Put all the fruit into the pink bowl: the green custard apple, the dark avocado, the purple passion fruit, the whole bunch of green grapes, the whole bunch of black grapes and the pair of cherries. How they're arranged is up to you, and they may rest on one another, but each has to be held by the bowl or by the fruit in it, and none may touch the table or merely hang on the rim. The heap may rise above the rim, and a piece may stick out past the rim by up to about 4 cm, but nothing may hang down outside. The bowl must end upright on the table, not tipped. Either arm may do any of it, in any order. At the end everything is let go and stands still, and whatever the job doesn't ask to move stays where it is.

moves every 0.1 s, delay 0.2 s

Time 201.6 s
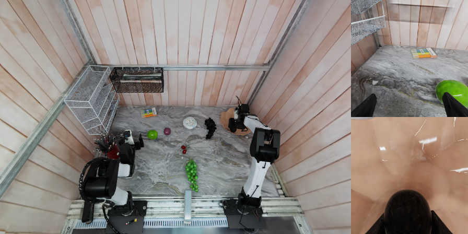C550 R598716411503590544599504485056 L423696378489519598599496512095

R510501503502503496508
R510497505503503496500
R511495505504503496500
R511495505504503495500
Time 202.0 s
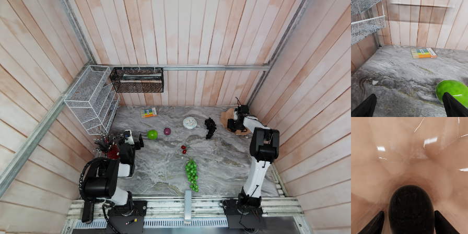C550 R598718410503590543599504485068 L423696378489519598599496512095

R509495505503502496500
R506494505503501497500
R504494504
R502495503
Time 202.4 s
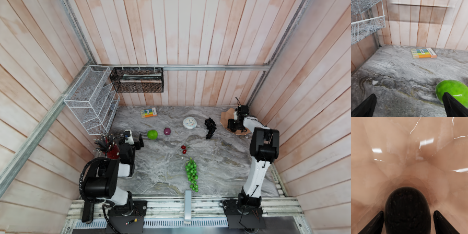C550 R599718411506589545599501483068 L423696378489519598599496512095

R501496502
R500497500
R500497500
R500497500
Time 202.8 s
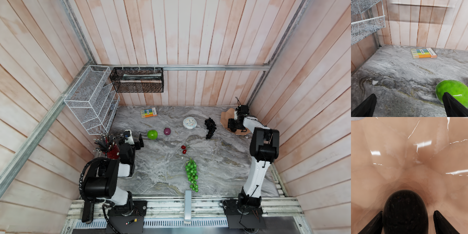C550 R600718412507589546599501483068 L423696378489519598599496512095

R500497500
R500497500
R500497500
R500498500
R500497500
R500498500
R500498500
R500498500
R500498500
R500498500
R500498500
R500498500
R500498500
R500487499
R501476499
R499461499500499500500
R497449502501498500500
R487450499502495500527
R477459494501492500527
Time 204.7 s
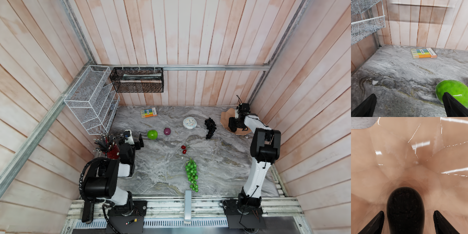C550 R600711412507589546599500484068 L423696378489519598599496512095

R465476489499490500515
R455488490498489501500
R448497492499488501500
R448503491500489501500
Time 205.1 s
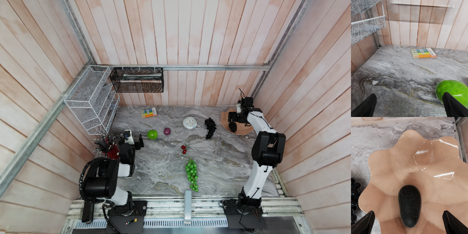C550 R594696411506586550599499490094 L423696378489519598599496512095

R450507489500490501500
R452506492501490501500
R453503496503491501500
R453502497504491501500
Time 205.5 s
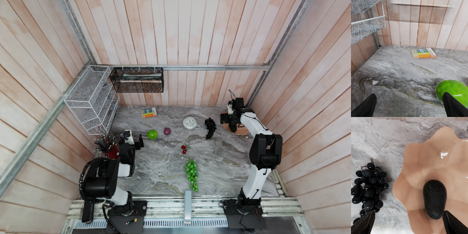C550 R580697407500587549600500501094 L423696378489519598599496512095

R453502496504491501500
R453502496504492501500
R453502496503492501500
R453503496503493502500
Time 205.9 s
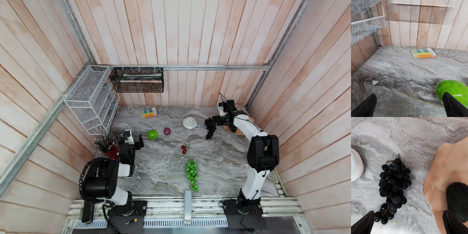C550 R564697405493586551599500514094 L423696378489519598599496512095

R454503495503493502500
R455504494503493501500
R455503494503493501500
R455502495504493501500
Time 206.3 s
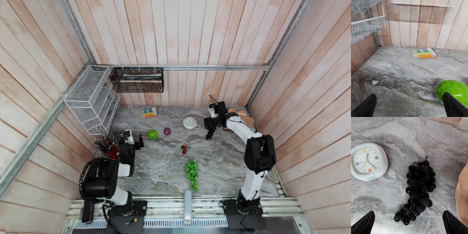C550 R551698403488585551597500523094 L423696378489519598599496512095

R455503495503494502500
R455505495503494502500
R454506495502494502500
R454508496502494501500
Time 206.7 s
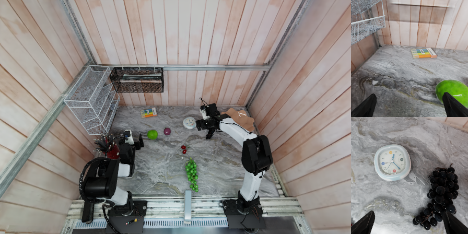C550 R537697400482583552594500533094 L423696378489519598599496512095

R453510497502493501500
R452511499502493501500
R451512500502493501500
R451511500502493501500
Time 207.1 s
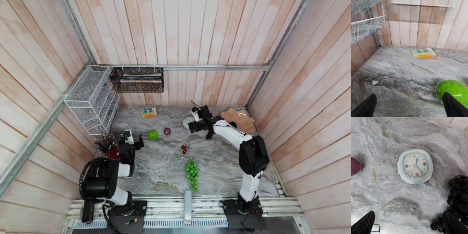C550 R523696396476582552591500542094 L423696378489519598599496512095

R451511500502493502500
R450511500502493502500
R450511499502493502500
R449512498501493502500
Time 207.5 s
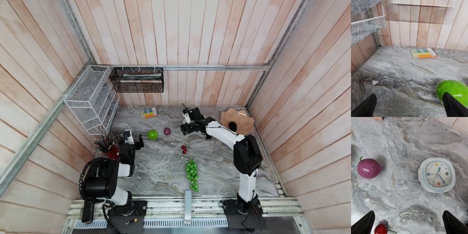C550 R508697394469580551585500552094 L423696378489519598599496512095

R449512497501493501500
R449513497501493501500
R450514496501492501500
R451516494500492501500
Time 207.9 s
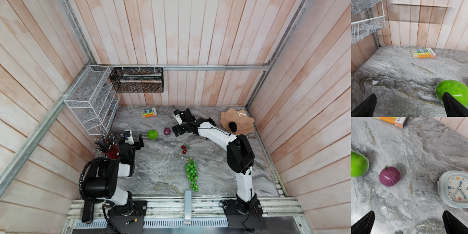C550 R495696393463578551581500559094 L423696378489519598599496512095

R451517494500492500500
R450517493500491500500
R450518491499490500500
R454520490499490499500
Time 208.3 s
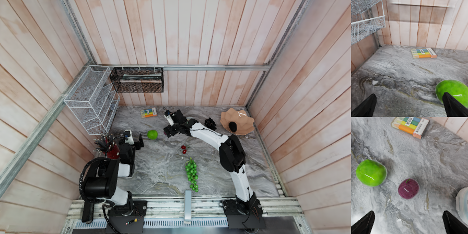C550 R481696392457576550576500565094 L423696378489519598599496512095

R466521491498493498500
R470522491497494498500
R473522492497494498500
R473521493498494498500
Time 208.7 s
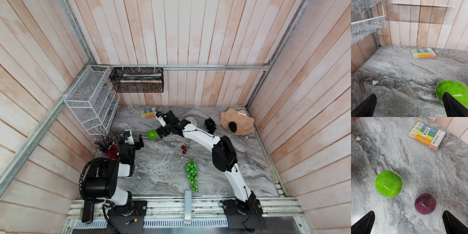C550 R469696390452574548570499571094 L423696378489519598599496512095

R475523491497494498500
R480524491497495498500
R482523492497495498500
R484523493497496498500
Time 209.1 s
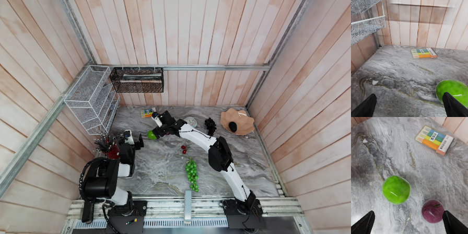C550 R463696390450573546568499574094 L423696378489519598599496512095

R483522494497496498500
R482522493497496498500
R482523492497496498500
R484524491497496498500
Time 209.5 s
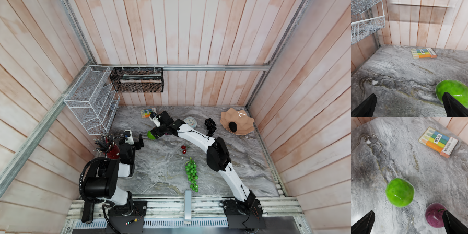C550 R460696389449573545566499575094 L423696378489519598599496512095

R487524492497497498500
R490524493497497498500
R491523495497498498500
R491522495497498498500
